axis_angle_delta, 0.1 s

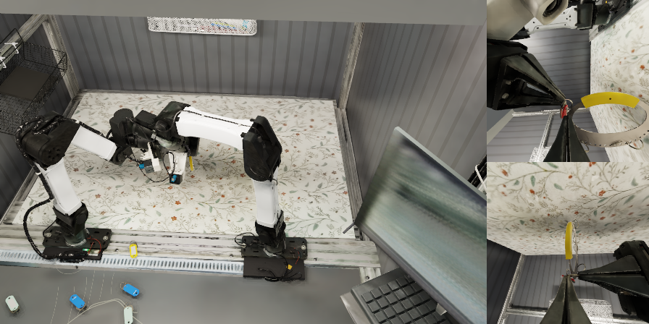R 207 -32 219, 60 -10 -80, 13 99 -2, 2. L 234 -4 203, -12 -99 -1, 8 0 -100, 2. Camera -612 -248 1045, 68 4 -73, 6 -100 0

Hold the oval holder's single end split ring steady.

right position: 0.0 0.0 0.0; gripper: 0.0
left position: 0.0 0.1 0.2; rotation: -0.30 -0.89 0.35 1.2; gripper: 0.0
